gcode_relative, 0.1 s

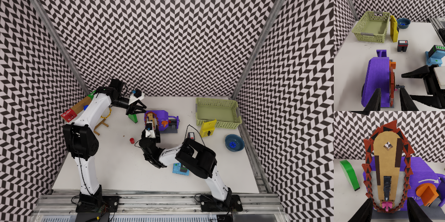R 371 49 130, 99 2 -13, 2 -100 3, 51. L 420 86 243, 2 -87 -50, -100 -3 0, 25. Camera -111 -40 878, 63 0 -78, -1 -100 0

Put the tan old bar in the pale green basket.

T1 G91 G1 X5.2 Y1.8 Z0.5 A0.9 B-0.1 C0.0 S51.2
T2 G91 G1 X-0.2 Y-0.2 Z0.3 A0.0 B0.0 C0.0 S24.3
